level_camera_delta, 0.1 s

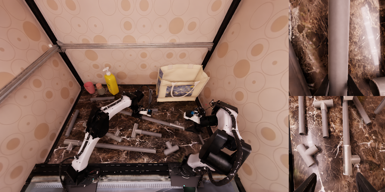R 272 627 287, -63 76 18, 28 1 96, 65. L -20 760 414, 34 93 -10, -28 0 -96, 26. Camera 795, 0 77 64, 100 -1 0

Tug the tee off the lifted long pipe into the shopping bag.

R500500500500500500501 L488440495504500497474
